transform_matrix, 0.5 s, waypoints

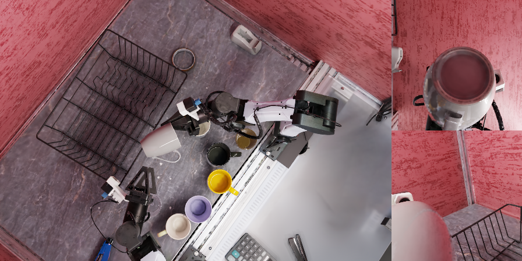R 314 -54 259, 55 83 11, 83 -53 -17, 8. L 275 85 258, 37 -93 4, 3 5 100, 94. Camera 138 38 1352, 9 -12 -99, -80 -60 0
right matrix: 0.078 0.835 0.545 0.314 -0.186 -0.525 0.831 -0.054 0.979 -0.166 0.115 0.259; gripper: 0.008
left matrix: 0.928 0.031 0.370 0.275 0.368 0.052 -0.928 0.085 -0.049 0.998 0.037 0.258; gripper: 0.094

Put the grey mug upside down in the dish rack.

right matrix: 0.083 0.833 0.547 0.315 -0.182 -0.527 0.830 -0.054 0.980 -0.168 0.108 0.257; gripper: 0.000
left matrix: 0.930 0.018 0.368 0.305 0.368 0.031 -0.929 0.011 -0.028 0.999 0.022 0.265
